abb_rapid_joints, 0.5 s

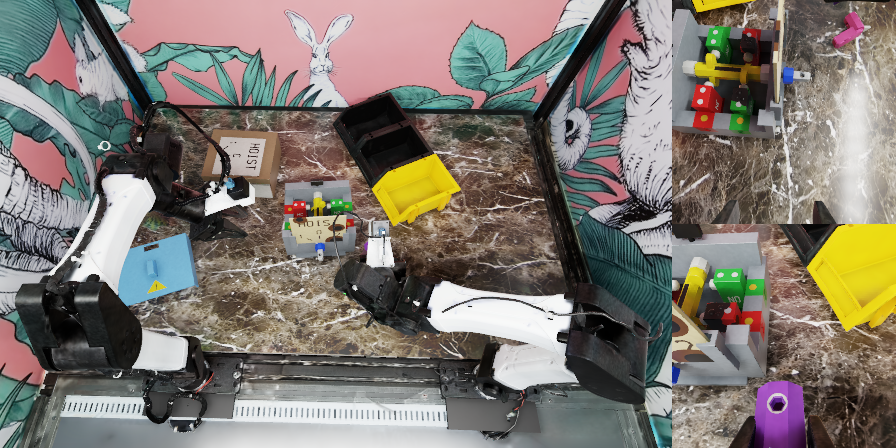R joints 67 79 43 -19 43 49, 230 -62 120, 79 10 -60, 8 -100 -5, 25. L joints 3 84 71 -72 41 82, 263 206 191, 7 -66 -74, -99 -13 2, 41. Camera -97 6 875, 47 1 -88, 2 -100 0
T_ROB_R: MoveAbsJ [67.4,79.3,42.7,-19.0,43.5,49.1], vmax, fine, tool0;
T_ROB_R: g_MoveTo 25.2;
T_ROB_L: MoveAbsJ [3.1,83.7,71.3,-72.5,40.8,81.5], vmax, fine, tool0;
T_ROB_L: g_MoveTo 41.3;

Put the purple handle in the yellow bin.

T_ROB_R: MoveAbsJ [47.3,76.4,48.3,-28.5,23.6,29.9], vmax, fine, tool0;
T_ROB_R: g_MoveTo 0.0;
T_ROB_L: MoveAbsJ [-6.5,82.5,64.7,-52.0,53.3,66.8], vmax, fine, tool0;
T_ROB_L: g_MoveTo 35.9;
